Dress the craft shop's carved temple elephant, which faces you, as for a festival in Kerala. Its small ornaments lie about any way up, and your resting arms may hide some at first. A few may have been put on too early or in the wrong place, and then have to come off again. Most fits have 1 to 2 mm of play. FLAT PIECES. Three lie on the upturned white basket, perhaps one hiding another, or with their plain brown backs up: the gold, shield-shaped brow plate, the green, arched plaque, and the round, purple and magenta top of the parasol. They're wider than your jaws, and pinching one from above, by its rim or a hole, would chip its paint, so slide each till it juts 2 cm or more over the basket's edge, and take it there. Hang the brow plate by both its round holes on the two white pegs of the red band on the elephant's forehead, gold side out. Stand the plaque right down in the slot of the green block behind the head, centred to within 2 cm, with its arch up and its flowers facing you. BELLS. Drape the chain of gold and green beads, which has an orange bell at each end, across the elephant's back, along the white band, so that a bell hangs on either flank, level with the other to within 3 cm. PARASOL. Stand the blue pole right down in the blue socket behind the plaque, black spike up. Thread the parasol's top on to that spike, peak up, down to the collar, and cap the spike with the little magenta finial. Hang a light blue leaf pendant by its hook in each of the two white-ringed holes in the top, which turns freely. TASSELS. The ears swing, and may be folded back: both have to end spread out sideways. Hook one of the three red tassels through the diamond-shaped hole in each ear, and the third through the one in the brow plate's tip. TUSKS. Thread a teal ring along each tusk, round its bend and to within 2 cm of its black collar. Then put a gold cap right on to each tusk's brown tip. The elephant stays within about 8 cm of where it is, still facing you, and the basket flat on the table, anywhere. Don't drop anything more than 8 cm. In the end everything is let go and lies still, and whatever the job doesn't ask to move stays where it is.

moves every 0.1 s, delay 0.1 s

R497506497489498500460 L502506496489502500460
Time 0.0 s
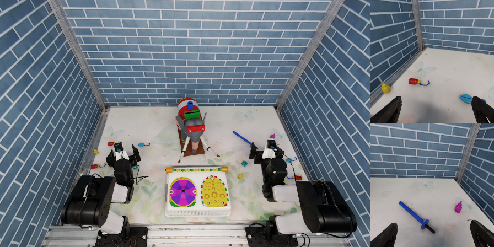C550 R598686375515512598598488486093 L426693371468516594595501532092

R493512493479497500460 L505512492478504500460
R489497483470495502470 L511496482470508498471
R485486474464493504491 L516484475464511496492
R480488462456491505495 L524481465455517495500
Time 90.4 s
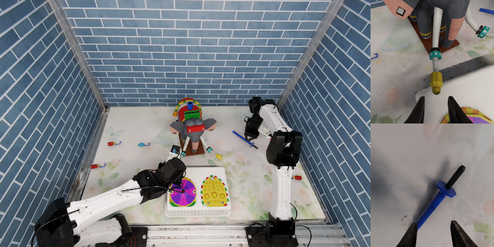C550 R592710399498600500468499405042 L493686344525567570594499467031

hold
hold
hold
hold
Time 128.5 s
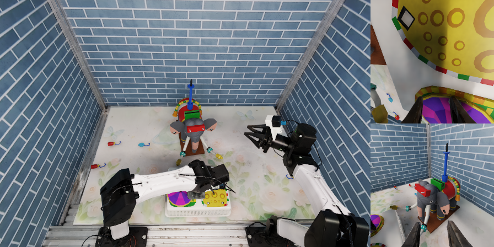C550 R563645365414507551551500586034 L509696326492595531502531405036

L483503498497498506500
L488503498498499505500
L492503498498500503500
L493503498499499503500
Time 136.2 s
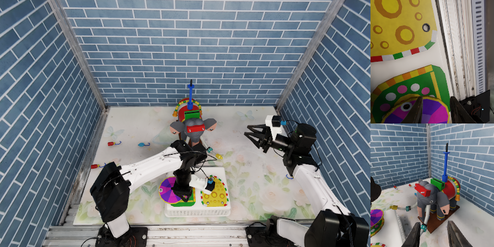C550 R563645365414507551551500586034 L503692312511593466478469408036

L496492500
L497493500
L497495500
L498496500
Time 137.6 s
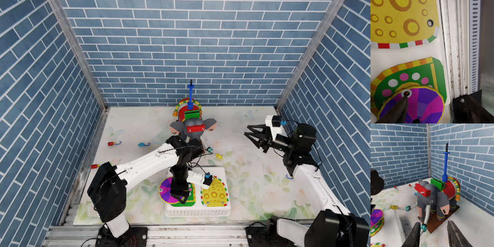C550 R563645365414507551551500586034 L500686315519590461494461408083

L469480498469453488509
L465488499471451486500
L464496499473449483500
L466499502477449481500
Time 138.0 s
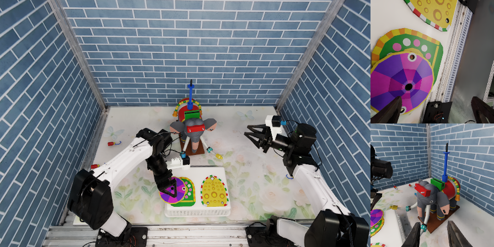C550 R563645365414507551551500586034 L485682317551575459534438429091

L470503504480449479500
L474505506483450478500
L478508507486451476500
L480509509488451474500
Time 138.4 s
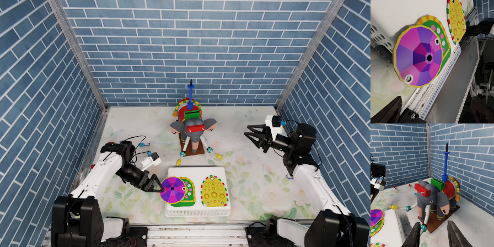C550 R563645365414507551551500586034 L472685317580559485553421470091

L487509511492459473500
L493507513495466473500
L505506511496480476500
L513505509496490477500
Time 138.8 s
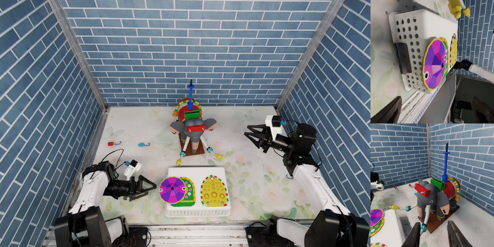C550 R563645365414507551551500586034 L468689319590540515541409499091

L515504505496498482500
L515505501495502486500
L510502500497502491500
L507500500499501493500
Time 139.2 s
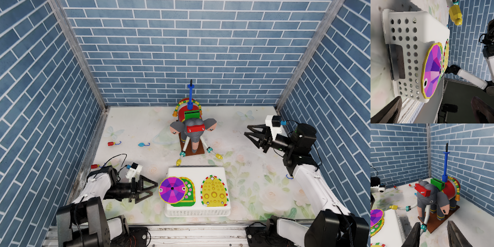C550 R563645365414507551551500586034 L471691320594531514530405504091

L504500500500500495500
L504500499499499495500
L504500499499500495500
L504500498499500495500
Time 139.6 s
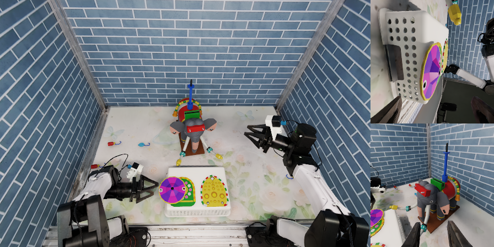C550 R563645365414507551551500586034 L471691320595529514529404503091

L503500498499500496500
L502500499
hold
hold
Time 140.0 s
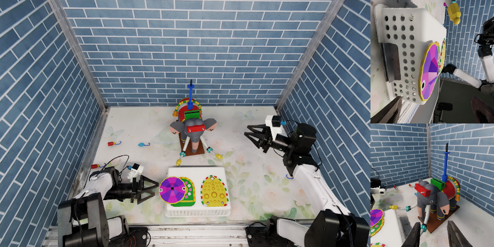C550 R563645365414507551551500586034 L472691320596526514526403505091

hold
hold
hold
L505499507500498500500
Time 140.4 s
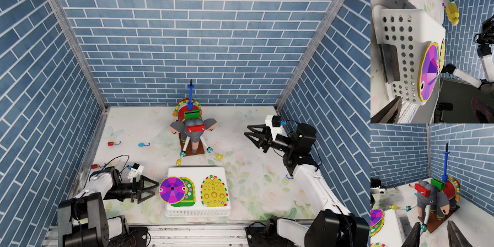C550 R563645365414507551551500586034 L472691320596526514525403504091

L510497516500495500500
L515496516501495501500
L515495517501494502500
L514497511499496501500
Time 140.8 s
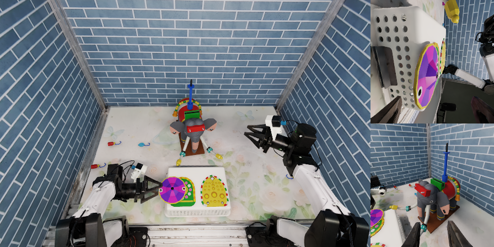C550 R563645365414507551551500586034 L477691320595526514527404501091

L512500506499497501500
L507501506498497501500
L503501507497497500500
L499499510498497501500
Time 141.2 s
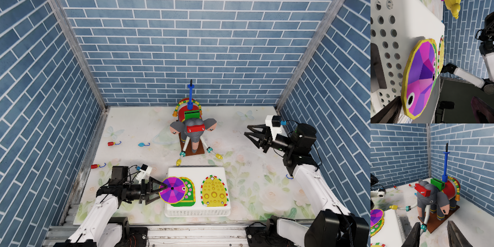C550 R563645365414507551551500586034 L481691318596525512525403503091

L498500509500497501500
L498499508501497501500
L499498507502498501500
L499498507502498501500
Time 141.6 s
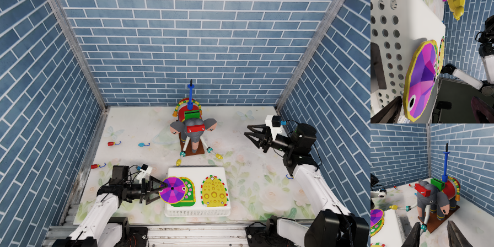C550 R563645365414507551551500586034 L481691319596525512524403506091

L499499506502498502500
L499499505502498502500
L499500503
L499500502
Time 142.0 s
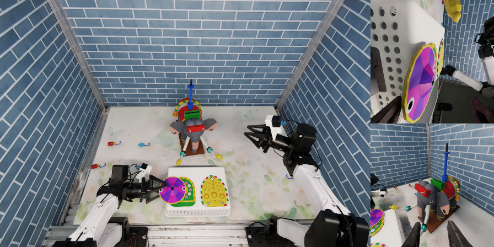C550 R563645365414507551551500586034 L481691320596526514525403504091

hold
hold
L500500500500501500460
L500500500500501500460
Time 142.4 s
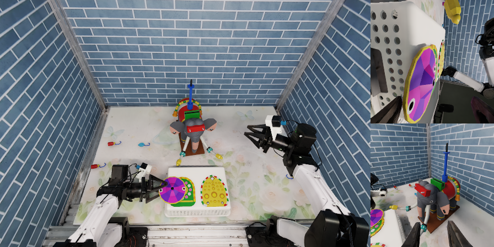C550 R563645365414507551551500586034 L481691321595526515526404504074

L500500500500501500460
L500498500501501500460
L500498500501501499460
L500498500501500499476
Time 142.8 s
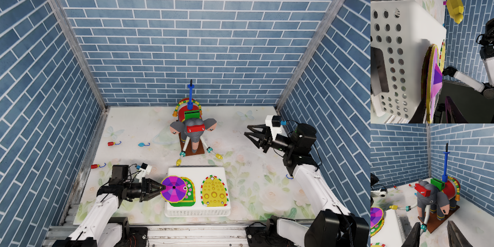C550 R563645365414507551551500586034 L481692320595527514526404505006

L500498500501500499495
hold
hold
hold
hold
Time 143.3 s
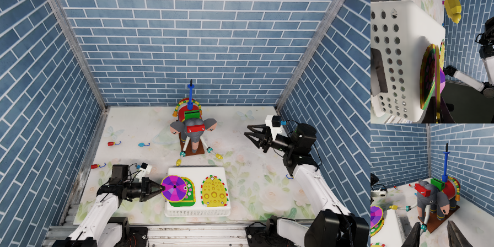C550 R563645365414507551551500586034 L481691320595526514526403504004

hold
hold
hold
L500487498497499500497
L499474497495499501497
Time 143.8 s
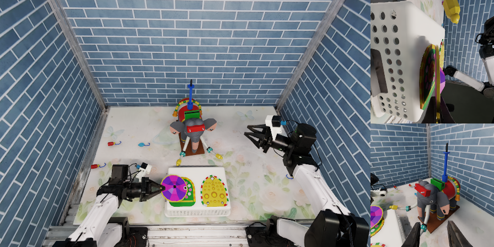C550 R563645365414507551551500586034 L481691320595526514526403504004

L499463504495498505497
L500461511495496509497
L503466526494494517497
L506470538493492523497
